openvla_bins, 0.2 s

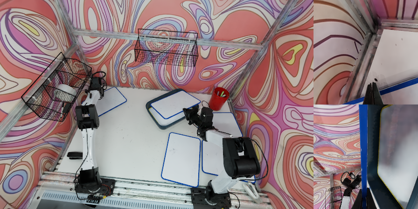R 180 36 920, -48 -46 75, 12 81 57, 6. L -491 -96 1152, -49 -3 87, 87 3 50, 0. Camera 881, 3 -63 -78

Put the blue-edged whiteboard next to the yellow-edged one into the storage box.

126 136 144 125 130 127 0 127 128 128 127 127 128 0
